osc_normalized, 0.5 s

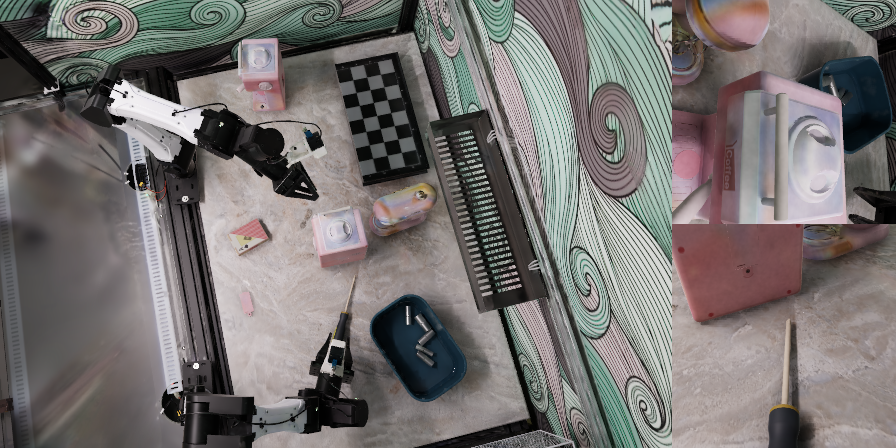R 355 -198 83, 32 88 -34, 94 -35 -2, 39. L 335 126 245, 68 -48 -55, 8 -71 70, 28. Camera 343 -236 1417, 3 23 -97, 99 -13 0

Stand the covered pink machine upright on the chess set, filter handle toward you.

[0.000, 0.000, 0.000, 0.000, 0.000, 0.000, 0.14, 0.142, -0.083, -0.119, -0.019, -0.018, 0.004, 0.42]
